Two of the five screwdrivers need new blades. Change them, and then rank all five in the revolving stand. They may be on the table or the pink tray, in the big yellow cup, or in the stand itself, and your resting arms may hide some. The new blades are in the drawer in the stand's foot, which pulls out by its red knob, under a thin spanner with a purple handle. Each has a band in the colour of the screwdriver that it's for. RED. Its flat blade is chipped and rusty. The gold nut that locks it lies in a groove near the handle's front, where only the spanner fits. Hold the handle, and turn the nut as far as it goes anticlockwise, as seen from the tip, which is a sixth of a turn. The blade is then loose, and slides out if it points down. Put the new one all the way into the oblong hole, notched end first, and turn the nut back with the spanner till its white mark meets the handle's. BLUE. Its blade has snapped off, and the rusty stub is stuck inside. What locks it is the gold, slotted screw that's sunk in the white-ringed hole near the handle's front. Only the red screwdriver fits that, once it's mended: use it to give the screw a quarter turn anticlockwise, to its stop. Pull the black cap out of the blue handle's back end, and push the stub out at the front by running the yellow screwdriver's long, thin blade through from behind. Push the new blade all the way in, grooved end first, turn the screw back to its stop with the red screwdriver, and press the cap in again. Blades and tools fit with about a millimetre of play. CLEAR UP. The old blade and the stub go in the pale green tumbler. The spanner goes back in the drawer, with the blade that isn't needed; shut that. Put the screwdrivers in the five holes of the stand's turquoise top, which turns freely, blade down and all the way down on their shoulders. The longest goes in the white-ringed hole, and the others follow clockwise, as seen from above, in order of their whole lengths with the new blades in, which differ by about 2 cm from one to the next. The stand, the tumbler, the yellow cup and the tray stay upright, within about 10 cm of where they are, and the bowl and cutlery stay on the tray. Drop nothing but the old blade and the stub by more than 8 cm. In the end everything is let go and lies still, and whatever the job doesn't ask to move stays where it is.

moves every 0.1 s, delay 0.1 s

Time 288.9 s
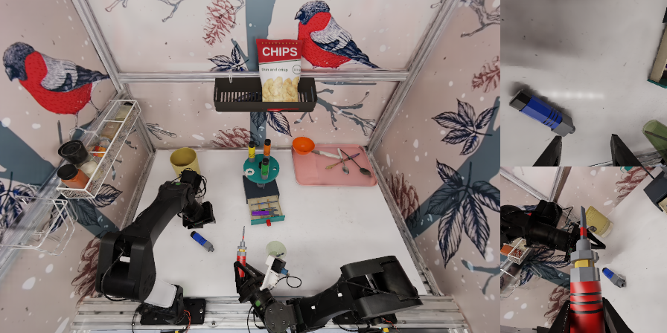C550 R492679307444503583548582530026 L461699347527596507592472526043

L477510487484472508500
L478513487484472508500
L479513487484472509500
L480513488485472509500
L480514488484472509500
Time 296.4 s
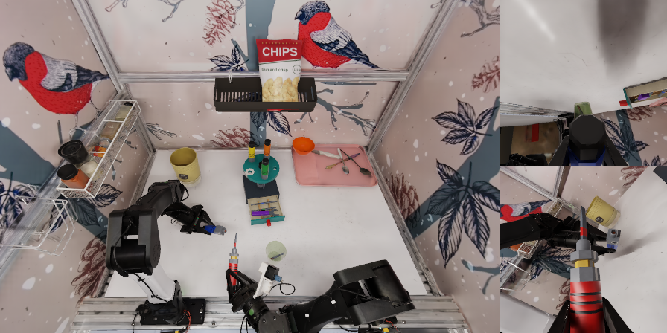C550 R484680301440502580540587528026 L466700343571569489529486595025

R469510511489499517490 L516463514496488475490
R470509518489498517490 L514464514497489476490
R475508523491498515490 L513466513497490478490
R483506516493498511490 L510471511498493483490
R488505513495497508490 L508476509499495487490
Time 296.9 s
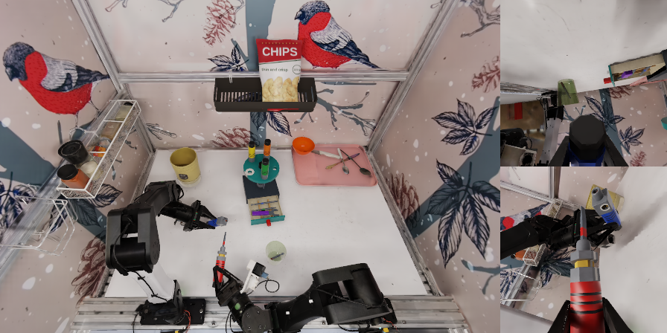C550 R474682306440500580523596518026 L470693346585553495515485598025

R492504513497497505490 L506481507499496490490
R493504515497498504490 L505483506500497492490
R494504516498499503490 L504485506500497493490
R495504513 L503485506500498494490
R496505511 L503487505500498495490
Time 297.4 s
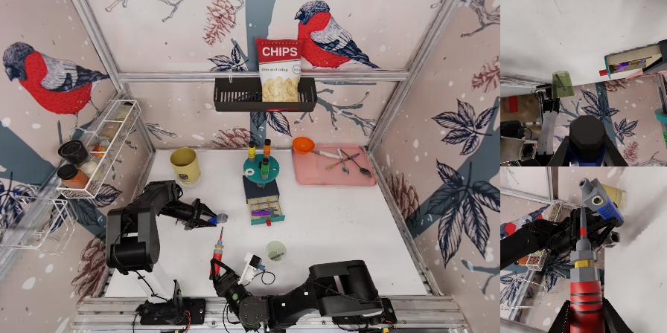C550 R472681310438499579518597515026 L470690347587549496513485598025

R498505511 L502491503500499496490
R499505511 L502496500
R499504510
R500505507
R500505505
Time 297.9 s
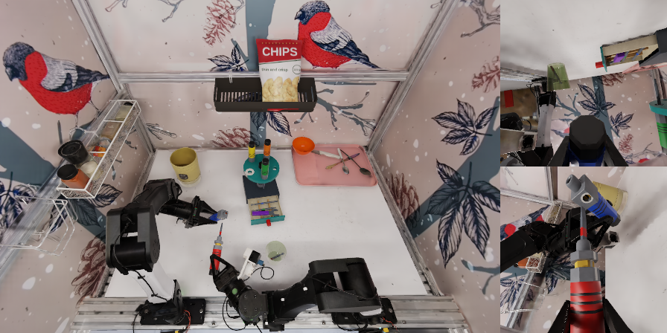C550 R472681313438499578517597515026 L471688348589545497511485598026

R500505504
R500505504
R501505504
R501505505
R501505504
R501504502
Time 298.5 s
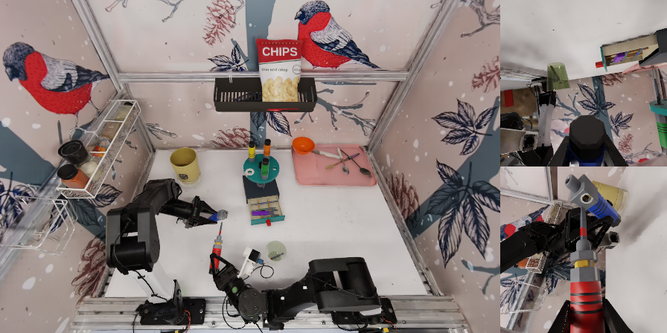C550 R472681314438499578517598515026 L471688348589545497511485598026

R500505500
R500504500
R500504500
hold
hold
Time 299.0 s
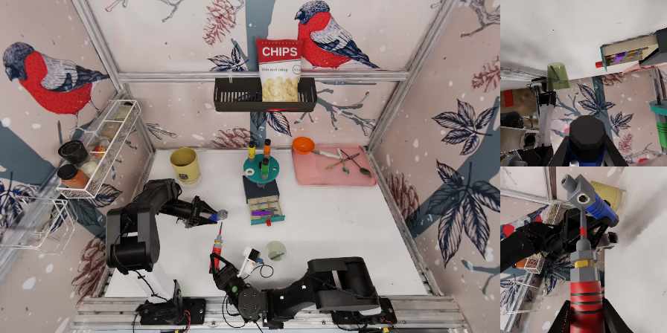C550 R472682314438499578517597515026 L471688348589545497511485598026

hold
L499501498
L498501496
L498501494
L498502491
L498502491
L499502491
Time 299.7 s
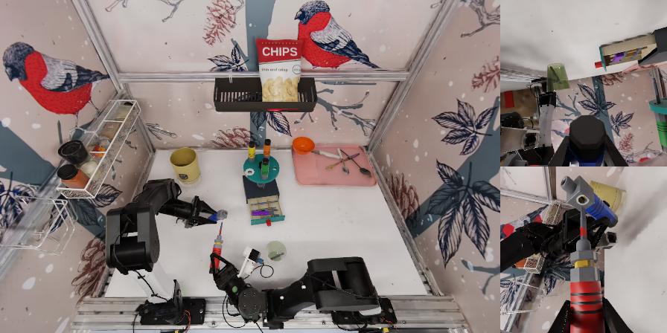C550 R472683314438499578517597515026 L471688348589545498511484598026

L499500492
L499500492
L500500492
L500500492
L500500493
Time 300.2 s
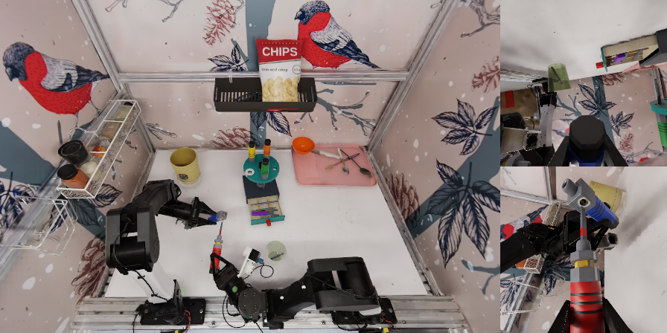C550 R472683314438499578517597515026 L471688347589545497511484598026

L499499496
L499499498
hold
hold
hold
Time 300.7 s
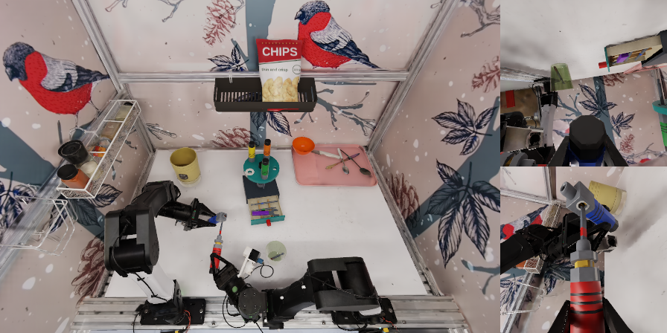C550 R472683314438499578517597515026 L470688345589545497511485598026

hold
L500500498
L500501497
L500501495
L500501495
L499501496
L499501496
L499501498
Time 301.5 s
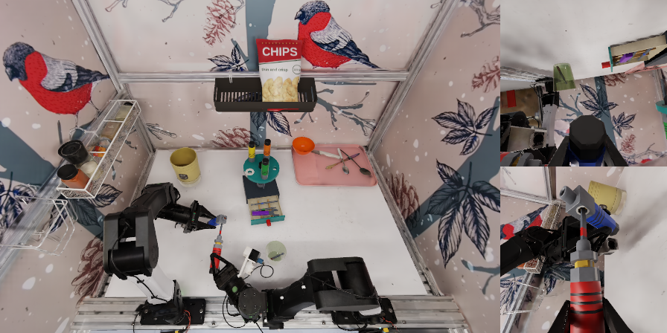C550 R472683314438499578517597515026 L470688343589545497511485598026

hold
hold
hold
R501499502499501495490 L499499499501500506490
R501500503499502489490 L498498498501499511490
R501499502498503484490 L496497499502498516490
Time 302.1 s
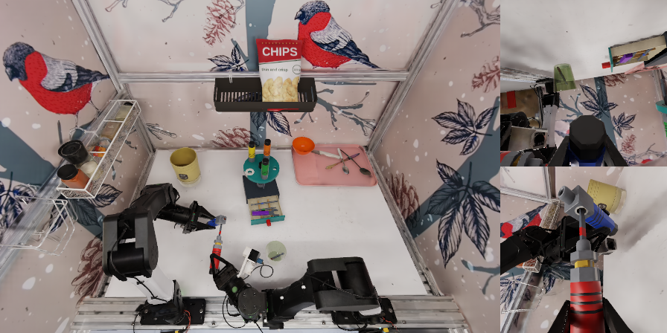C550 R472684314437502578521597515026 L469688343587549499511483598026

R500495501497503483490 L495496499500497517490
R501495501497504482490 L496496499499496518490
R502497502497505480490 L496496499498496518490
R503498502498505479490 L496495499498497519490
R503497502498504479490 L496495499498497520490
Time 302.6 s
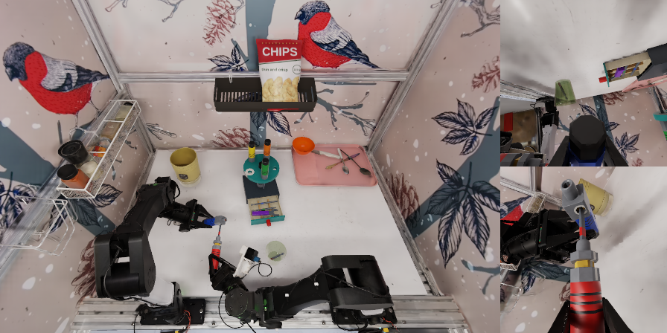C550 R471684314442517580541591511026 L467686343574567505511481598026

R504497501498503479490 L497494499498496520490
R505496500498503478490 L497494498498496519490
R505495500498503478490 L497493497499496519490
R505494500498502479490 L497492497499496518490
R505494499498502479490 L497492496499495519490
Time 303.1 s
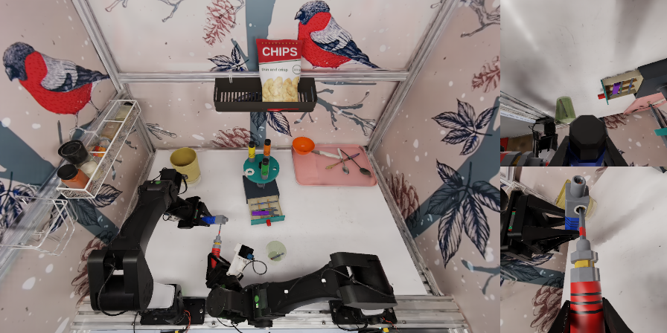C550 R471685315451530582560580507026 L465684344557581509512482598026

R505495498498502479490 L497492496498495519490
R504496499498502478490 L496493496498495520490
R504498499498502478490 L496495495498495520490
R505498499498501477490 L496495495498495520490
R505497499499501478490 L497493495499495519490
